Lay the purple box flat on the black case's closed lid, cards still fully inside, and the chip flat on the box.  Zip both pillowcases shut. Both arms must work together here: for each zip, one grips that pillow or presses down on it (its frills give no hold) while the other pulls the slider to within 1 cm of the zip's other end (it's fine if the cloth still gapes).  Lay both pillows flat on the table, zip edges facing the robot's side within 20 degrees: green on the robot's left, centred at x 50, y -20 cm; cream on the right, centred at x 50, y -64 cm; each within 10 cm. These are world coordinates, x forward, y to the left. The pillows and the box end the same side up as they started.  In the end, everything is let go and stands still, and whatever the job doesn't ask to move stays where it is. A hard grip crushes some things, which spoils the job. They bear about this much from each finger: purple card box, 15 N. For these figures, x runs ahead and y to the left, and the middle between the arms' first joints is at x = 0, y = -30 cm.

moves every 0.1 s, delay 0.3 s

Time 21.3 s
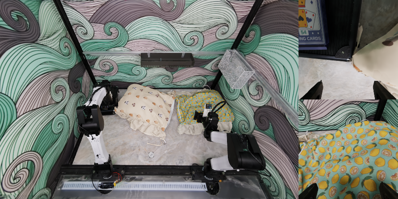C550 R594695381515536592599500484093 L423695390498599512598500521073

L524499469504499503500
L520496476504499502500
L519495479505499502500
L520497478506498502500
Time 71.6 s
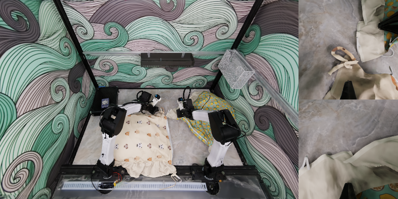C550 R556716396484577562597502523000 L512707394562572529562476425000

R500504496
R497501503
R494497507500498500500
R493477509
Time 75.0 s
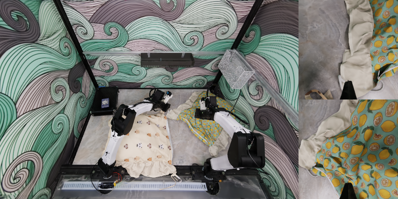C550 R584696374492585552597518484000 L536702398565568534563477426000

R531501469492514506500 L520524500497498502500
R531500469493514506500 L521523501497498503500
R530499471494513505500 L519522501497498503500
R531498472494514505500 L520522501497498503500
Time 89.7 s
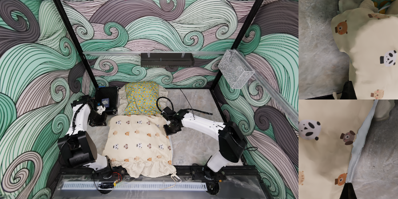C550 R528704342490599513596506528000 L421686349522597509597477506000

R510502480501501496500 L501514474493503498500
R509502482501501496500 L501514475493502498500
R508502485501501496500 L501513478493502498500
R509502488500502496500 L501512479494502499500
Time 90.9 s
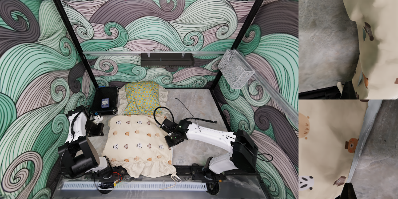C550 R529704326492599512594503533000 L418692335525597502597475505000

R507502499501501497500 L503506489496500499500
R507502499501501497500 L503506489496500499500
R506502499501501497500 L502505491496500499500
R504501499 L502502494
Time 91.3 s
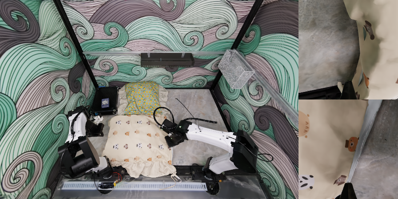C550 R529704325492599512594503533000 L418693335525597502597475505000

R503500499 L501501496
L502501497
L501501498
L501501498
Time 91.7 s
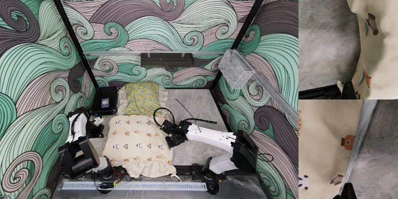C550 R531705325495599513595500532000 L418694333525597500597475505000

hold
hold
hold
hold
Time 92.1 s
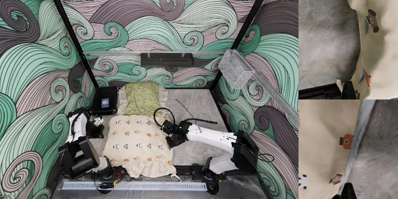C550 R531705325495599514595500532000 L418694332525597499597475506000

R498508500 L501515501
R498516500 L502530501
R497518501 L501534502
R494521502 L499537508503500502500
R491523504 L497539512505500503500
R492522504 L497536513505500503500
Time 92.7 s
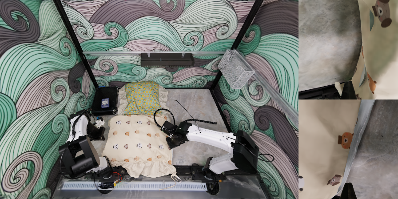C550 R532707324496599513595499532000 L420699330527596495596473506000

R488518504 L501526513505500503500
R482513504 L504516516506499503500
R472508503 L514508515505499503500
R466505503 L523504512504498502500
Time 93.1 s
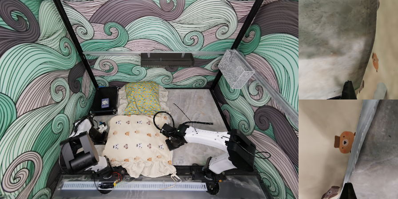C550 R532713324497599512595499532000 L421711328528596493596473506000

R477500505502501503500 L531501510506497501500
R485498506502501506500 L536502504506496500500
R498497507501500510500 L546504499504496497500
R505497509501499513500 L554504497503494494500
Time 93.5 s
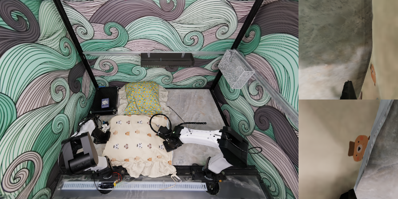C550 R530716323503599512594493532000 L424713332524597498597477504000

R498497510501497516500 L549504496500494493500
R498497511501495516500 L549504496500492492500
R499498512502493516500 L550504497501492493500
R496498512502493516500 L546504498501492493500
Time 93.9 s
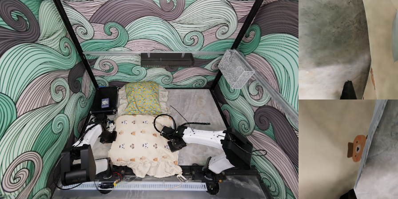C550 R540716323510599512595487528000 L434713333518598507598482500000

R498497513502492516500 L547503500502491493500
R499497515501491516500 L549504501502491493500
R497498514501491516500 L546503503503492493500
R499498513501490516500 L548503504504491493500
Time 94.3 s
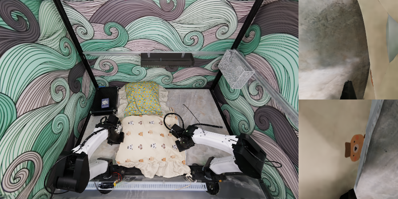C550 R552716323510599512595487527000 L446713332518598509598481501000

R502498513501489516500 L550503505504491494500
R500498512501490516500 L548503506504492494500
R502499510501489516500 L551502509506492493500
R504499510501488516500 L553501510507492493500
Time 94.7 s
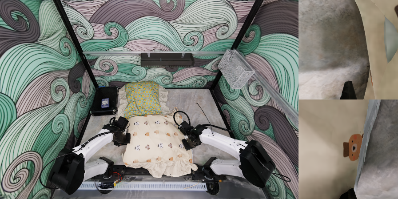C550 R563716325510599512595487527000 L457713331518598512598482504000

R502499509500489516500 L550500510507492493500
R504500508500488516500 L552500510506492494500
R506500507500487516500 L554500509506492494500
R503501505499487516500 L550500508506493494500
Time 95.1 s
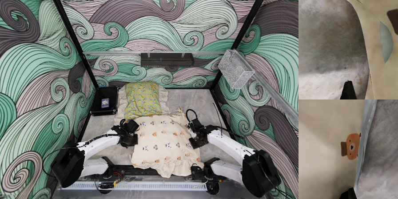C550 R575715327510599513596487526000 L469714330518597517598481506000

R505502502499487516500 L553500508507494493500
R507503500498486516500 L553502506506494494500
R502503499498487516500 L549502505505495494500
R506503497498487515500 L554501506506496493500
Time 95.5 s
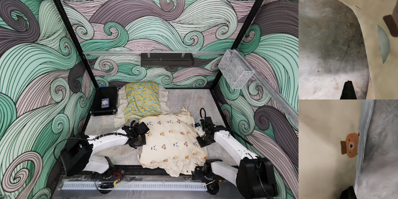C550 R586714329510599514596487526000 L480714331516596522598482508000

R508503497498488515500 L555503505506497494500
R503504495497489515500 L551503505505498493500
R505504495497490515500 L554504506505499493500
R507505494498490515500 L554504507505499494500
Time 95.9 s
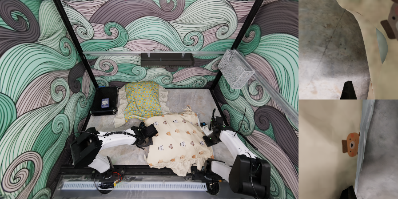C550 R597714330509598515595487528000 L490714331514595527598483510000

R504505493498492515500 L552504506505500494500
R505505492498493514500 L553504508505501494500
R505506492498493515500 L553505511505502494500
R500506492498495515500 L548505511505502494500
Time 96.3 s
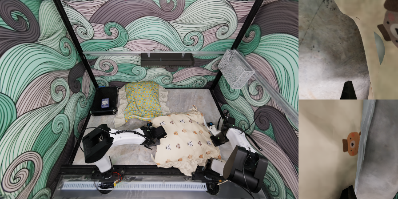C550 R608714330508599515595488527000 L502714333514594532598482509000

R500507491498497515500 L549505516506504494500
R500507491498498515500 L548506520506506495500
R496507491498499515500 L544506519506506495500
R493508492499501515500 L543506526507508495500
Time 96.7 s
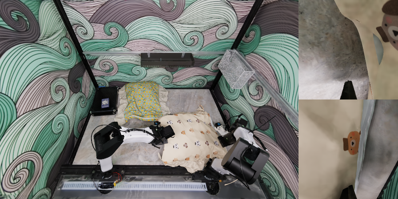C550 R619713328509598515596488525000 L513713336516593534598480507000

R490508492499503515500 L539507532507510496500
R487508492499503516500 L536507529506509496500
R485509493499505516500 L536508533507511496500
R481509493500507516500 L534509535507513496500
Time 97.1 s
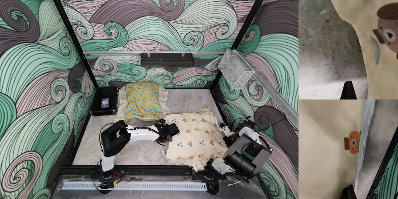C550 R627713327510598515597487520000 L522713340519591536598479501000

R479509493500506516500 L530509530506511496500
R476509493500509516500 L531509533506513496500
R473509494500510516500 L530510537507514496500
R473509495500509516500 L527511533506512496500
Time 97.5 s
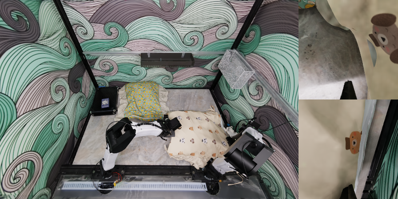C550 R631713325511598515598487512000 L528713350523589538597478491000

R468509494500511516500 L529511534507513496500
R464509493500512515500 L528512537507515496500
R464509494500510515500 L525513530506513498500
R460509494500511515500 L526514533507515497500
